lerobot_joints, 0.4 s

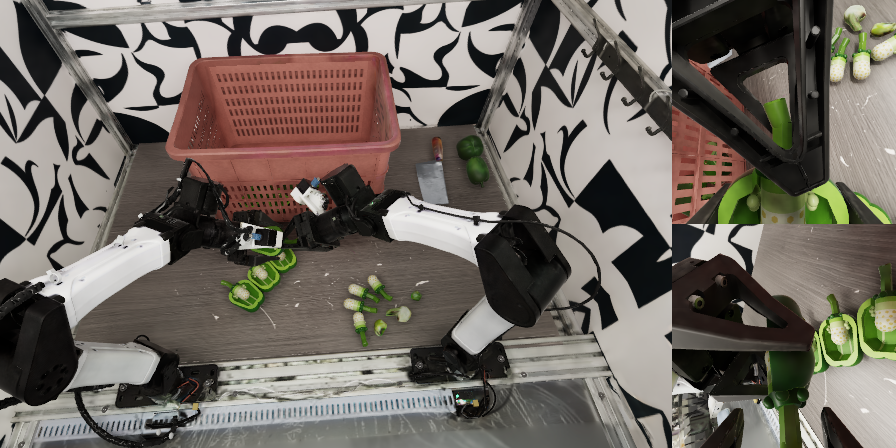R joints 41 86 56 -14 -40 38, 227 33 178, 0 84 -54, 34 -51 -79, 51. L joints -24 75 46 -20 38 74, 246 69 161, 17 -78 -60, -86 17 -47, 66. Camera -186 -45 841, 57 -3 -82, -7 -100 -2
{"right_j1.pos": 41.2, "right_j2.pos": 86.3, "right_j3.pos": 56.2, "right_j4.pos": -14.3, "right_j5.pos": -39.7, "right_j6.pos": 37.9, "right_grip.pos": 55, "left_j1.pos": -24.3, "left_j2.pos": 75.0, "left_j3.pos": 46.4, "left_j4.pos": -20.2, "left_j5.pos": 37.8, "left_j6.pos": 73.9, "left_grip.pos": 70}

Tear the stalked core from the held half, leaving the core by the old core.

{"right_j1.pos": 41.2, "right_j2.pos": 86.3, "right_j3.pos": 55.9, "right_j4.pos": -14.2, "right_j5.pos": -39.7, "right_j6.pos": 38.0, "right_grip.pos": 51, "left_j1.pos": -24.3, "left_j2.pos": 75.0, "left_j3.pos": 46.4, "left_j4.pos": -20.2, "left_j5.pos": 37.8, "left_j6.pos": 73.9, "left_grip.pos": 67}
